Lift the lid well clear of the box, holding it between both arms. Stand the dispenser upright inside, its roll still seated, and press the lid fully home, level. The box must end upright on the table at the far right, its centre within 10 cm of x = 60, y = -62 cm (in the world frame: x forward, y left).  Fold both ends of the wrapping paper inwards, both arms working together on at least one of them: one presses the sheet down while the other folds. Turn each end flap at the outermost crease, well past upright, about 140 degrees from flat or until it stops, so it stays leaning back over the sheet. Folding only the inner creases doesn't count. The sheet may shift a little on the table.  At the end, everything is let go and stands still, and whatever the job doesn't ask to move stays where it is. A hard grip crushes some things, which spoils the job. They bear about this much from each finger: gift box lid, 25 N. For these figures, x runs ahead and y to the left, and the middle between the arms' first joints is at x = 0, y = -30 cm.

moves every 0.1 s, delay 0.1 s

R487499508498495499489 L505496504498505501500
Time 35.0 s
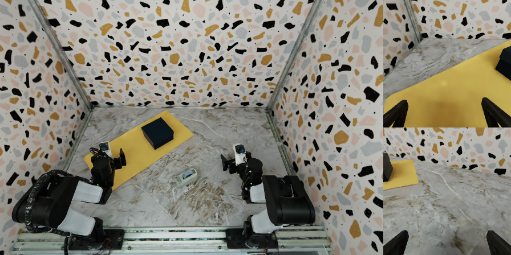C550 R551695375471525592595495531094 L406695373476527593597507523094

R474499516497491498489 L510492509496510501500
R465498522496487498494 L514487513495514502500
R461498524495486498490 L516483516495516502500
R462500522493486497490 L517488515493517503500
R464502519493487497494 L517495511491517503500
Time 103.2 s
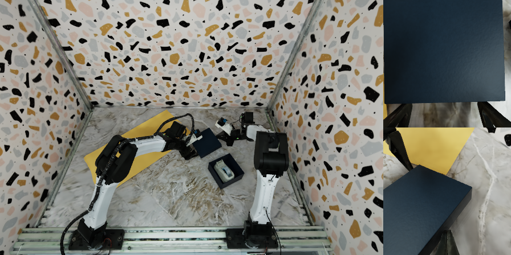C550 R537703405425558533540501592000 L506712390560575529545499411083

R486474484494495506500 L513426502508503492500
R488475482495495506500 L513426500509503492500
R490476480495495506500 L514426498509502492500
R495478473495495506500 L516429492508502492500
R499478467495495506500 L519430488509501491500
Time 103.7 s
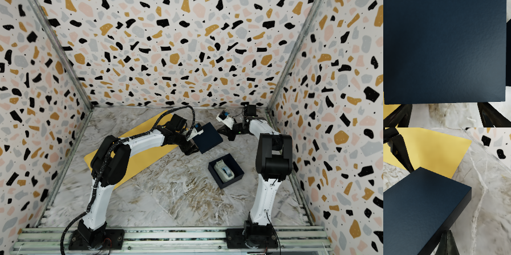C550 R537691405425557534540499592000 L506701390559575529545499411083

R504483457496494506500 L525430481512500489500
R507492449496494505500 L529432476514499488500
R507503442495494506500 L529443470513498488500
R506507441495494506500 L529450469512498488500
R502508447495494507500 L526455476511498488500
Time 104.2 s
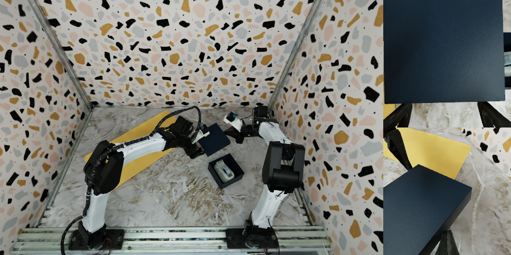C550 R545683391426557536540494591000 L514691376560574532545502411083

R501507447495494507500 L526455477511497488500
R501506446495494508500 L526455476511497487500
R501507446494494508500 L525454477511497487500
R502506445494494508500 L526452476511497486500
R503506445494495508500 L526453475511497486500
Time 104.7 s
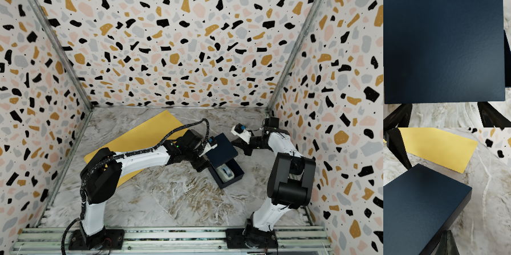C550 R551683378426556537539492592000 L520692363559574533546503411083

R501506447494495508500 L525454477511497486500
R502507450495497508500 L526455477511498485500
R502508455496497508500 L527456478511499484500
R498508462495497508500 L523457486511499484500
R493511474496497508500 L519466494511500486500
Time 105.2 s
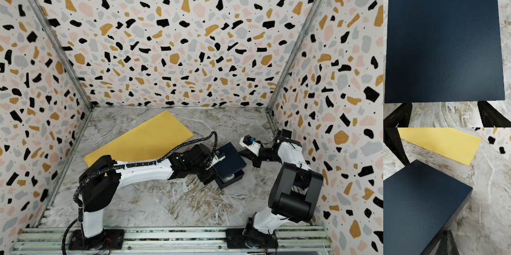C550 R558684364427556539540488591000 L527691349560571537546507411083

R489513483498497508500 L515473501510501487500
R489514486498498508500 L514477503510501488500
R490513489498499507500 L515477505510502488500
R491509491498499507500 L516475505510502488500
R489509489496499508500 L516474506509502488500
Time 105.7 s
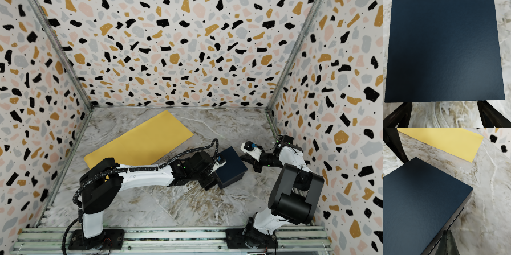C550 R559688362427556540539485591000 L527694347560570539546509412083

R487510487493499510500 L516474505508502488500
R486512484491499511500 L515475504507503489500
R485513483489499512500 L516476504507503489500
R484514482488499513500 L516476504507503489500
R483514481487499513500 L517475504507503489500
